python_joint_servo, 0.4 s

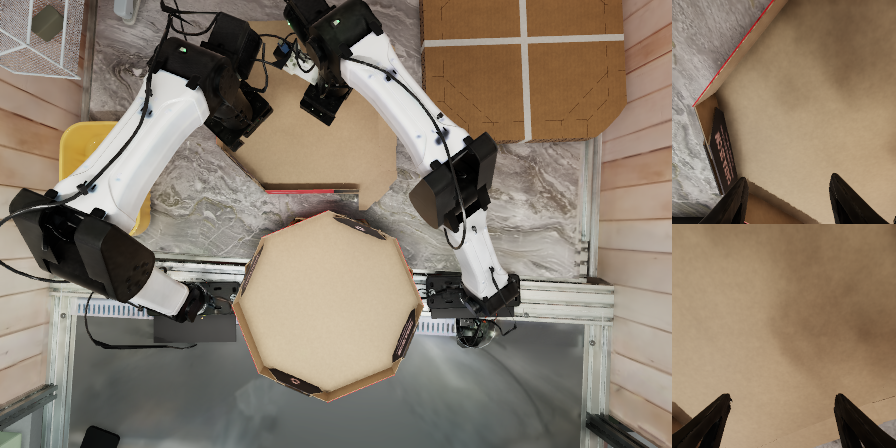R joints 36 143 138 -79 -3 -22, 404 -5 71, 4 10 -99, 84 -54 -2, 79. L joints -23 112 92 -68 0 -68, 345 154 86, 2 -1 -100, 71 -71 2, 58. Camera 139 -13 739, 2 0 -100, -3 -100 0
right.servo_j([0.622, 2.500, 2.415, -1.385, -0.048, -0.385])
right.gripper.move(0.079)
left.servo_j([-0.402, 1.955, 1.597, -1.191, 0.005, -1.192])
left.gripper.move(0.058)

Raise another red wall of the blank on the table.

right.servo_j([0.558, 2.354, 2.262, -1.390, -0.024, -0.182])
right.gripper.move(0.080)
left.servo_j([-0.403, 2.114, 1.686, -1.146, 0.000, -1.189])
left.gripper.move(0.060)
